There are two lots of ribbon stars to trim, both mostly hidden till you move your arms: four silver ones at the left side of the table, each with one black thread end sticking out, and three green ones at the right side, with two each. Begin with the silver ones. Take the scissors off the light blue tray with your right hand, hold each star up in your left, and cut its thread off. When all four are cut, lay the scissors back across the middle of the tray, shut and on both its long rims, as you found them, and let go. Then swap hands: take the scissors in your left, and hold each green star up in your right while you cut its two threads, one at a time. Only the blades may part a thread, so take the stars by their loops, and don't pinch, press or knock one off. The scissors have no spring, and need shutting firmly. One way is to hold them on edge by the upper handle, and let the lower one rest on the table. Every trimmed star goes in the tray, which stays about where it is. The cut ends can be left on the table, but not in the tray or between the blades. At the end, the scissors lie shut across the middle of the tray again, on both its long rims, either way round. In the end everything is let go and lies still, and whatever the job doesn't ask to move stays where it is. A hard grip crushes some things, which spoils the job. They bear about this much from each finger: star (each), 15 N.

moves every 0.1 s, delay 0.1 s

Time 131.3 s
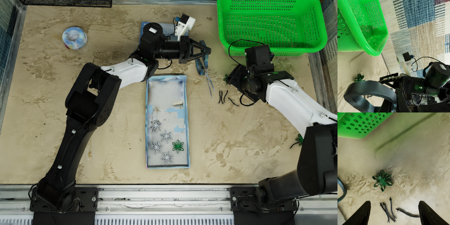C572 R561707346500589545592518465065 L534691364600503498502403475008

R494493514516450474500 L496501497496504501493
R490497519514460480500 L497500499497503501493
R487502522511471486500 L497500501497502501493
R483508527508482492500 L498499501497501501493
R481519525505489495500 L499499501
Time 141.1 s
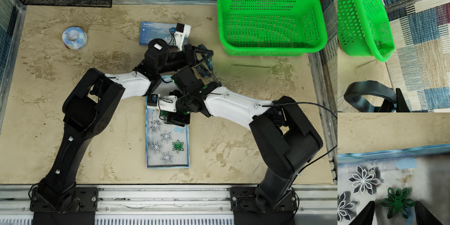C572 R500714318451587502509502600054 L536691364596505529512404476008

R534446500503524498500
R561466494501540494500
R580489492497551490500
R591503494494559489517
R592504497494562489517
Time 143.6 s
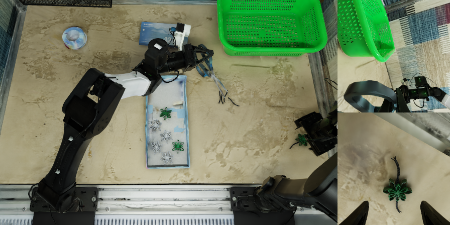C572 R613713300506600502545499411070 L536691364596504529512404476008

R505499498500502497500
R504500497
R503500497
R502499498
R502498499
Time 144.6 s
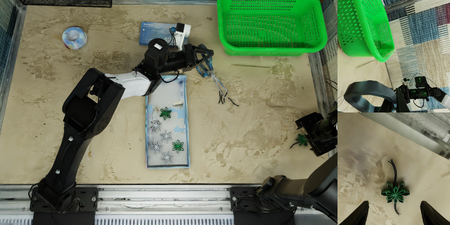C572 R614713300508600502543498410070 L536691364596504529512404476008

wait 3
R501507501
R502514501500499500500
R502518501
R502521501
R501517500
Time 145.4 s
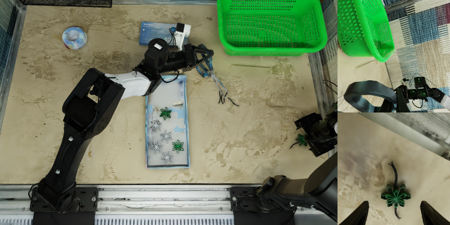C572 R615716300509600502544498410070 L536691364596504529512404476008

R501512500
R500508499
R500506499
R499505498498499501490
R499505498498499501490
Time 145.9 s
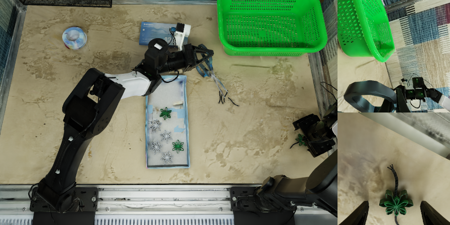C572 R615718300509600503544499410064 L536691364596504529512404476008

R499504498498499501488
R499504498498499501494
R500505498498499501491
R499505499498499502494
R500503499499500501491
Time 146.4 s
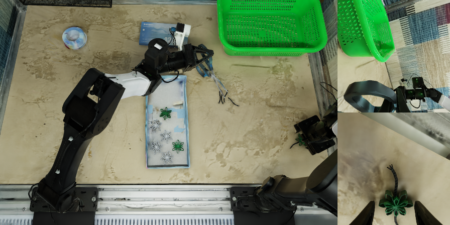C572 R614719300508600502544498410051 L536691364596505529512404476008

R500501500500500501493
hold
R501499501
R500477502
R498456503
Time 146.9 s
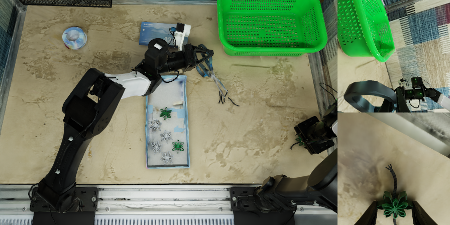C572 R615719299508600501544497410045 L536691364596505529512404476008

R491449509500485499500
R482453513498470498500
R468473514494451498500
R460487514491440497500
R460491517492433494500
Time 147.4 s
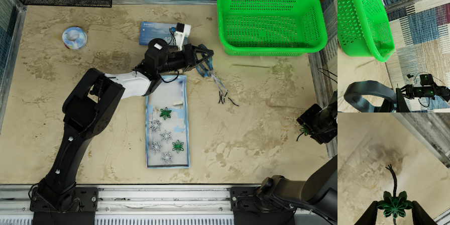C572 R608706306510599503575495434045 L536691364596505529512404476008

R464489522495430492500
R467488526498429491500
R468487528500429491500
R467487530503428491500
R467487532505428491500
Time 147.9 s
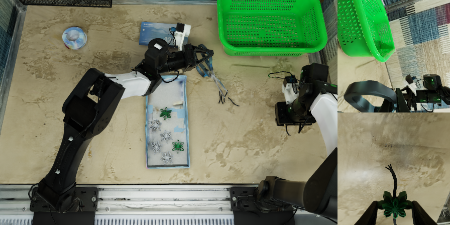C572 R591705314513599508595486528045 L536691364596505529512404476008

R466486535507427492500
R465486536509427493500
R463485538511426494500
R460486538512425496500
R456486538512424499500
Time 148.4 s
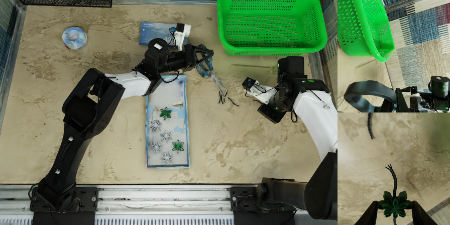C572 R581703323508597522545477587045 L536691364596505529512404476008

R454487538512424501500
R455490538510432502500
R456493536509441503500
R460495536507460504500
R465496535505476504500
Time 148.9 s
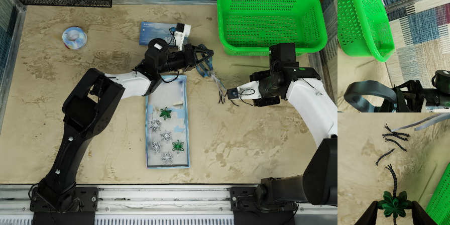C572 R568702338487595528471469590045 L536691364596505529512404476008

R474496525504487504500
R483496514503493504500
R489495505501496503500
R490495503501497503500
R490495503501498503500
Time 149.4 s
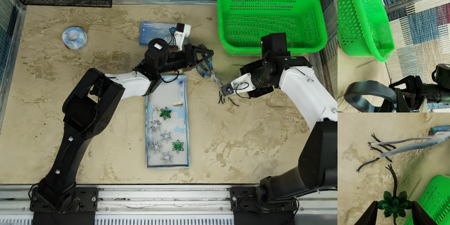C572 R565701343485594530464467587045 L536691364596505529512404476008

R490497502500498503500
R492497502500499503500
R495498501
R497500499
R499501498
